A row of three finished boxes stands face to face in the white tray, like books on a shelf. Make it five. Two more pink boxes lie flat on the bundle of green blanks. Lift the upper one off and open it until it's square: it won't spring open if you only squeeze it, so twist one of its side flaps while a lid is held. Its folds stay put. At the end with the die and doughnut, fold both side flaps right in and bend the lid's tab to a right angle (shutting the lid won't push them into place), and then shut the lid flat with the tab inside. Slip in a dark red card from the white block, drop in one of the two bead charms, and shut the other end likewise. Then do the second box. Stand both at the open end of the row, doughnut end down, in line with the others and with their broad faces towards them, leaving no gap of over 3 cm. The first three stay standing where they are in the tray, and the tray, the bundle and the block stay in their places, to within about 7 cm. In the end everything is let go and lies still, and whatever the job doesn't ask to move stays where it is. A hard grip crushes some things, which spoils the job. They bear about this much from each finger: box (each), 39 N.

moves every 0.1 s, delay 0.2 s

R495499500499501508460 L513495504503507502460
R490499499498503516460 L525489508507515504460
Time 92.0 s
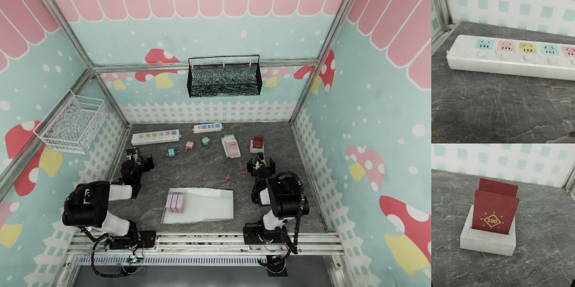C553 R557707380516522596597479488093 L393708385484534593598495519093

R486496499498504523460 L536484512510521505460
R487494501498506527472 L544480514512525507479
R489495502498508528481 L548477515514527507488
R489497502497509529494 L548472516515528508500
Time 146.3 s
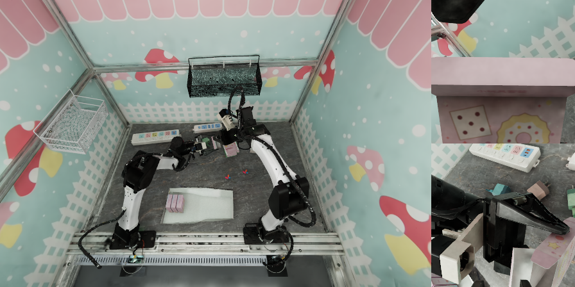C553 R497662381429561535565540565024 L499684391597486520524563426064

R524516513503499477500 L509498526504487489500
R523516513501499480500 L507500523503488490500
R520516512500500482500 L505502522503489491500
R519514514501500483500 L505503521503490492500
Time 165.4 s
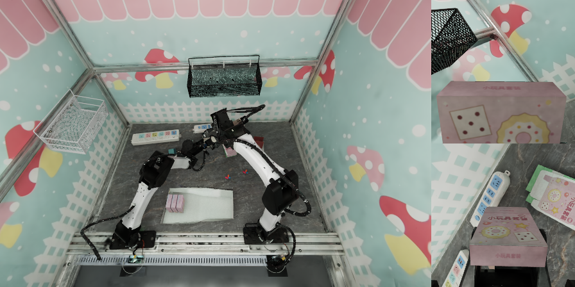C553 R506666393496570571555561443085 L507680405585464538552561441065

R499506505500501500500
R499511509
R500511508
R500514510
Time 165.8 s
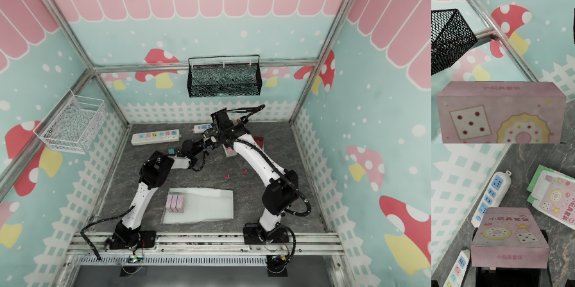C553 R506667394495570572554562443085 L507680405585464538552562441065

R500512510499501500500
R499512511
R499510508
R499509507
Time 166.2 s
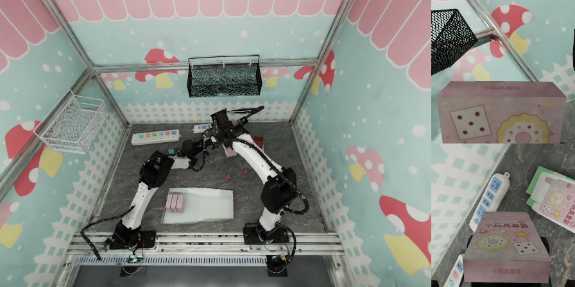C553 R507670397497570571554561442085 L507680405585464538552562441065

R499509506499500500500
R498510507
R498512507
R499511506499500500500
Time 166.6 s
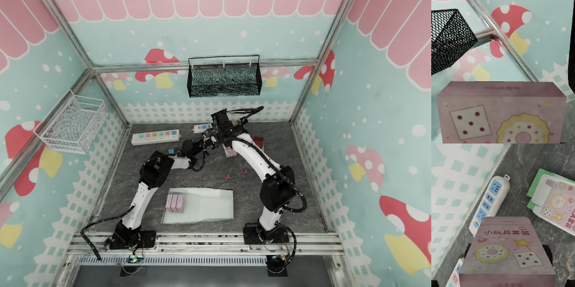C553 R507671398497570572553562442085 L507680405585464538552562441065

R499508504
R499506503
R498504502499500500495
R498505502498500500495
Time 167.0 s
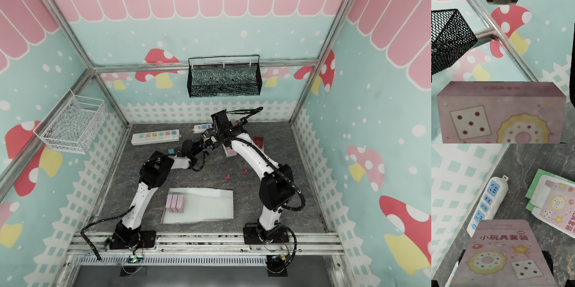C553 R507673399498570571553562442085 L507680405585464538552562441065

R499505501498500500493
R499504501499500500493
R499501501499500500493
R499500500499500500493
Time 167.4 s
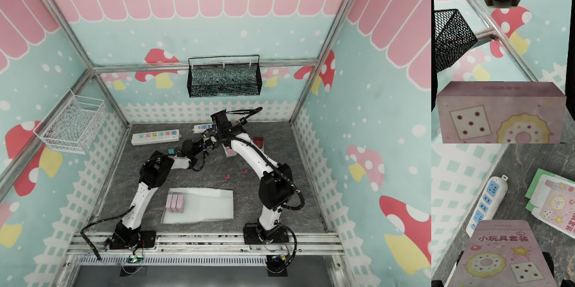C553 R507674400498570571553561441076 L507680405585464538552562441065

R499500500500500500493
R500498500500500500493
R500497500500500501493
R500497499500500500493
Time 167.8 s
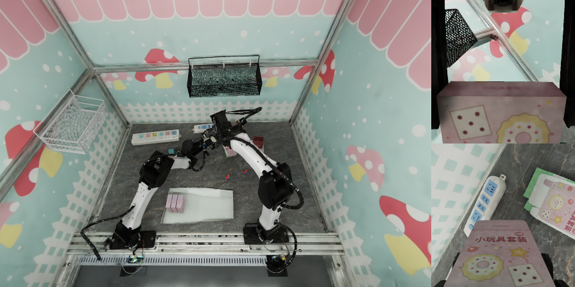C553 R506675400498571571553560441067 L507680405585464538552562441065

R500497499500500500493
R500497499500500500495
R500498499500500500506
R500498500
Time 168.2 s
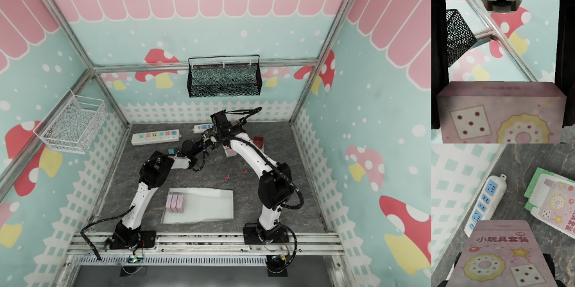C553 R506675400498571571553560441065 L507680405585464538552562441065

R500498500
hold
hold
hold
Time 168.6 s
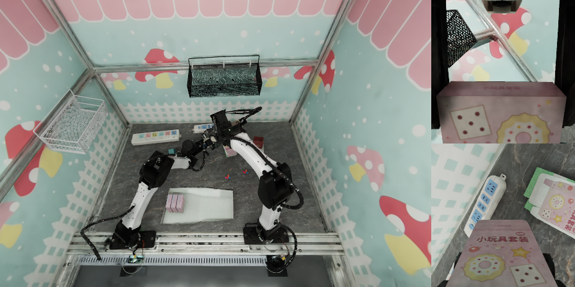C553 R506675400498571570553560441065 L507680404585464538552561441065

hold
hold
hold
hold
L500502501
L500502501
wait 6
L500501501500500501528
L500501501500500501528
L500501501500500500518
hold
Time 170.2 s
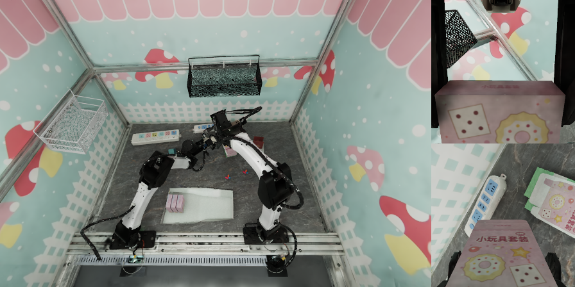C553 R506674400498571570553561441065 L507680405585464538552562441091

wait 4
L487505494498501500500
L475511488497501501500
L470513485496501502500
L468502479494499502500
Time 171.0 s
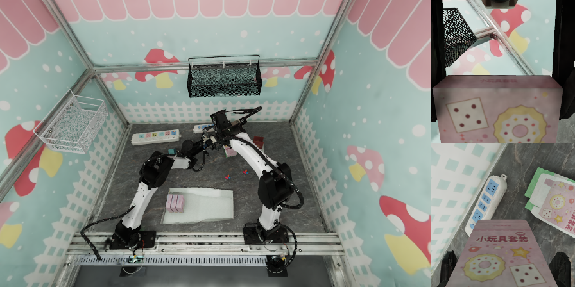C553 R506674400498571570553561441065 L506683405585466539552561441091

L470487472493498501500
R497506505504498507500 L475479468491497501500
R494511511508496513500 L480477471490494501500
R492514513512494518500 L489485482473501490500
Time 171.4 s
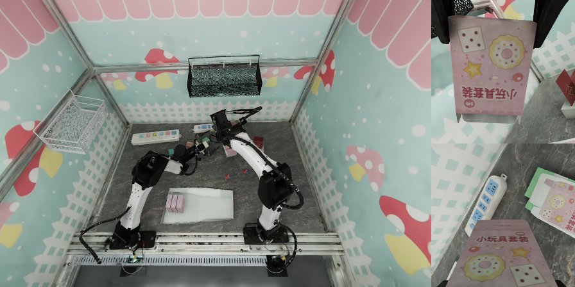C553 R506675400498571571553561441065 L494690400585476546551557435091

R489508514515492522500 L496496492456507478500
R486496512520490524500 L502504496442514468500
R485488510523488525500 L504509496435517463500
R487482505524487525500 L504506494432518459500
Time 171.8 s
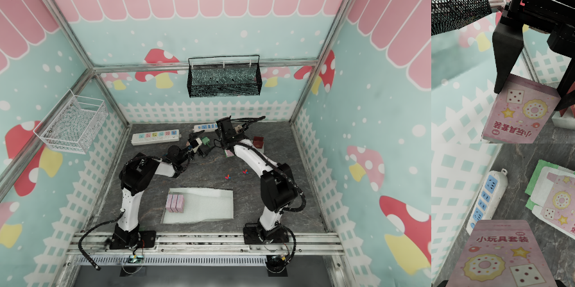C553 R507685402486564575546572447065 L489683396583479552556526422091

R488478501525487524500 L504504493432519458500
R489476501520489518500 L504503492450514469500
R489473499518490515500 L504503492461512476500
R490472498516491513500 L504503492469510481500
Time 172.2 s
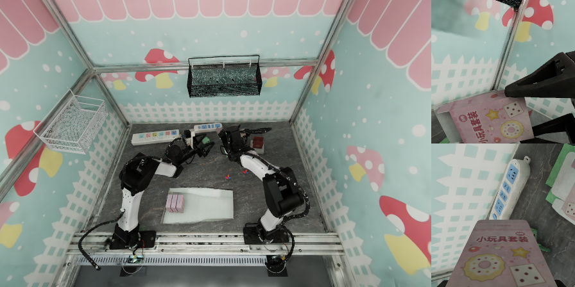C553 R507687402470548582535586463065 L489684396582480553541456420091

R494478493515492511500 L505502492471509482500
R496484491513493510500 L505502492472509483500
R497485490513493510500 L505502492472509483500
R496484493511494508500 L505502491479507487500
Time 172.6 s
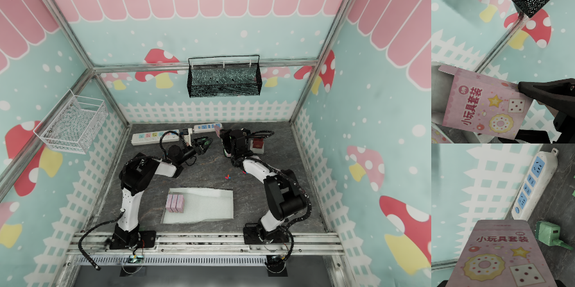C553 R506684401463537585530591473065 L489684396582480553527432432091

R496483495519488487500 L505501491468510480500
R495483497527483465500 L505501491456514472500
R496486497534480448500 L505501491444517464500
R496490496537478438500 L505501491438518460500
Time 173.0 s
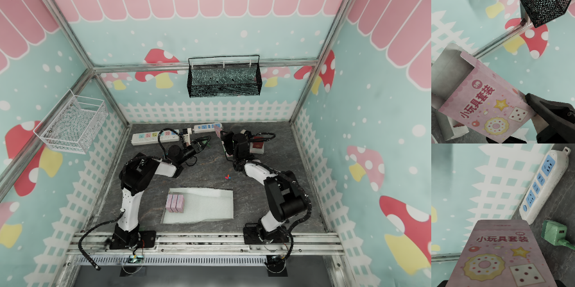C553 R506683400459530586539591487065 L489684397582480554506410457091

R497492496539477433500 L505501491454514470500
R497493496539477431500 L505501491471510481500
R497493496540477430500 L505501491485506491500
R497493496540477429500 L505501491492504496500
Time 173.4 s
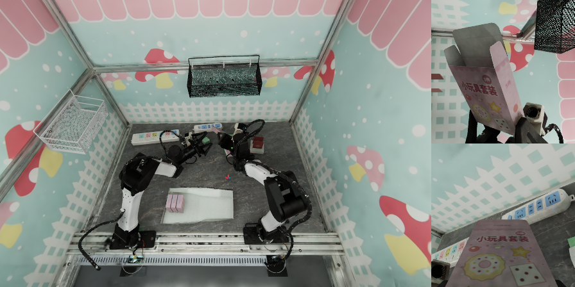C553 R506682400459529586584550524065 L489684397582480554474404504091

R497493496540477429500 L505501491496503498500
R497494496540477429500 L505501491498503499500
R497494496540477429500 L504499492
R497493496540477429500 L503497494
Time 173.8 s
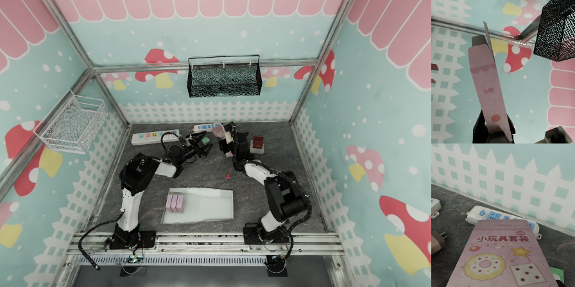C553 R506682400459529587584475548065 L489685396582481553471405512091

R497494496540477429500 L501496496
R497494496539477430500 L500494498
R497494496539477430500 L500494498
R497494496539477430500 L500495498
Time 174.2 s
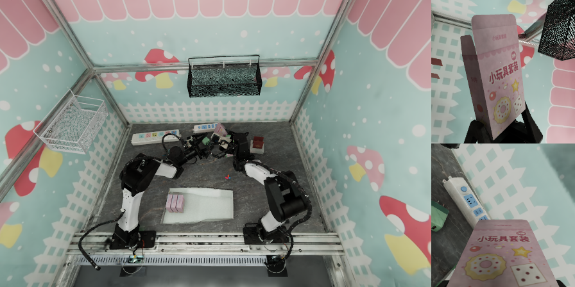C553 R507682400459528587532416543065 L490686395583482553471405513091

R497494496529482450500 L500496499
R497494496519488470500
R497494496511492486500
R497494496507495494500
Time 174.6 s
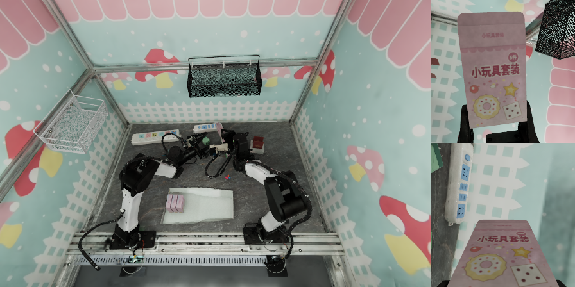C553 R507682400459528587475405518065 L490685395583481553470405513091

R497494496505496498500
R497494496503496501500
R497495496502497502500
R498497497501498502500
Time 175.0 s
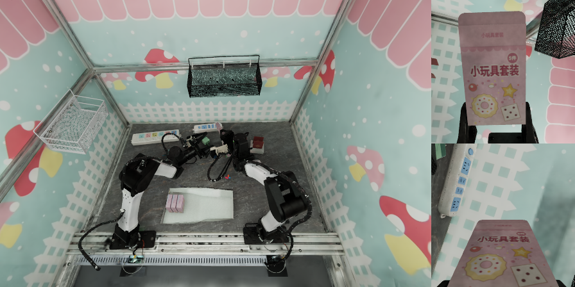C553 R507682400458527587468406514065 L490684395583481553470405512091

R499499498
hold
hold
hold
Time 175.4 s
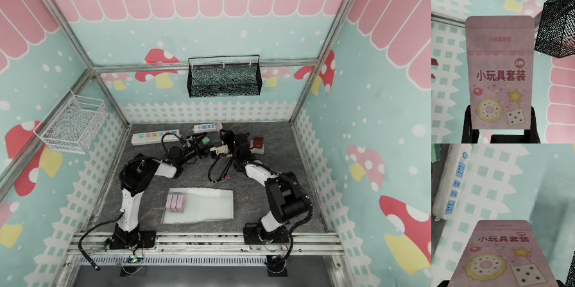C553 R506680399456525586469406511065 L490684395583481553470405512091

hold
L512499508
L521497514500500498500
L527496519
L527506520497500499500
L521522521492498502500
